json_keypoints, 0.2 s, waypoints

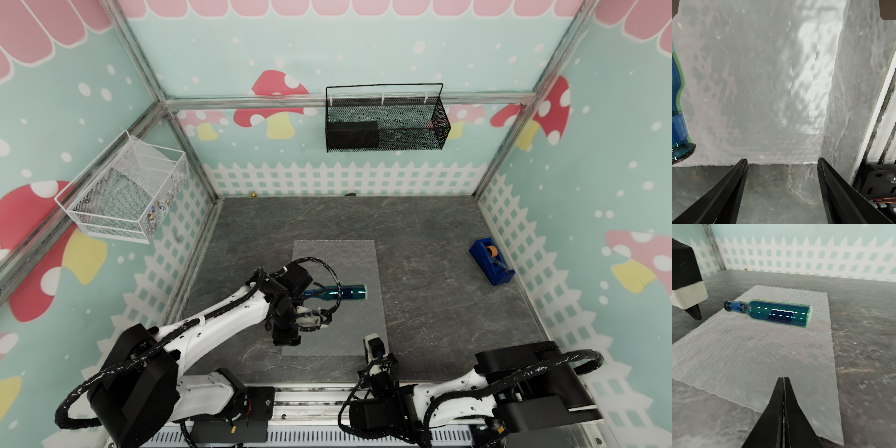R 127 -39 51, 91 26 -34, 28 -96 1, 0. L 170 160 51, -1 -13 -99, -100 0 1, 71. Camera -58 45 796, 63 0 -77, -1 -100 0
{"right": {"points": [18.1, -69.8, 91.6, 124.0, -29.6, 50.7, 129.5, -48.8, 50.9]}, "left": {"points": [171.4, 175.0, 169.6, 124.6, 159.6, 51.1, 215.4, 159.9, 50.0]}}

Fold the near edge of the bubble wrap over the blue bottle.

{"right": {"points": [18.3, -70.5, 91.2, 124.2, -31.1, 49.3, 129.5, -50.3, 49.6]}, "left": {"points": [169.1, 175.0, 162.4, 121.3, 160.1, 44.2, 212.7, 160.5, 42.5]}}
